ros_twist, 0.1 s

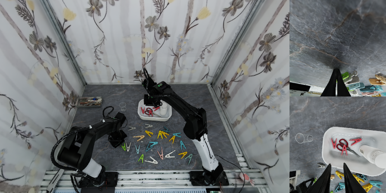R 419 19 146, 29 18 -94, 5 -98 -17, 29. L 193 206 14, -13 -12 -98, 65 -76 0, 3. Camera -127 56 891, 64 -1 -77, -1 -100 0

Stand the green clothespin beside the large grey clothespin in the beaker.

right_twist: {linear: {x: -0.064, y: -0.141, z: 0.003}, angular: {x: -0.01, y: 0.02, z: -0.20}}
right_gripper: {position: 0.030}
left_twist: {linear: {x: 0.000, y: 0.000, z: 0.000}, angular: {x: 0.00, y: 0.00, z: 0.00}}
left_gripper: {position: 0.000}
